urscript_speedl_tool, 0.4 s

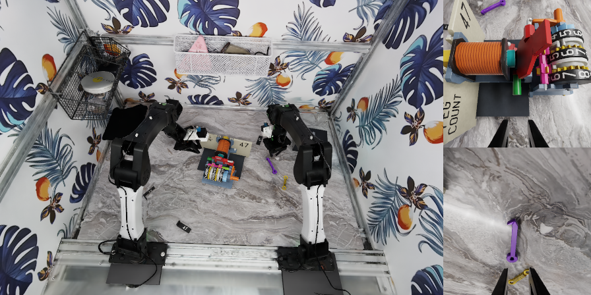R 252 863 556, 3 99 -12, 93 1 37, 21. L -83 797 534, 64 76 -14, -23 1 -97, 19. Camera 936, 2 83 56, 100 -2 0

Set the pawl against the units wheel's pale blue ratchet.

speedl(in_tool([0.000, 0.000, 0.000, 0.01, -0.01, 0.01]), a=5) # right
rq_move(196) # right
speedl(in_tool([0.000, 0.000, 0.000, 0.00, 0.00, 0.00]), a=5) # left
rq_move(205) # left
